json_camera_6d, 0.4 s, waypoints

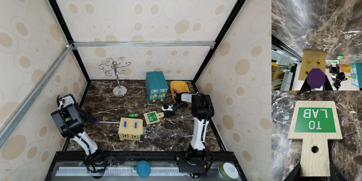R 238 204 966, -74 56 36, -25 -74 63, 44. L -300 220 813, 64 58 50, 6 -69 72, 17. Camera 883, 1 -65 -76
{"right": {"position": [0.238, 0.204, 0.966], "rotation": [-0.619, -0.373, -0.691, -0.253, -0.738, 0.626], "gripper": 0.044}, "left": {"position": [-0.300, 0.220, 0.813], "rotation": [-0.768, 0.426, 0.479, 0.064, -0.693, 0.718], "gripper": 0.017}}

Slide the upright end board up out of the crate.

{"right": {"position": [0.238, 0.205, 0.964], "rotation": [-0.619, -0.383, -0.686, -0.253, -0.730, 0.635], "gripper": 0.041}, "left": {"position": [-0.300, 0.220, 0.813], "rotation": [-0.768, 0.425, 0.479, 0.064, -0.694, 0.718], "gripper": 0.000}}
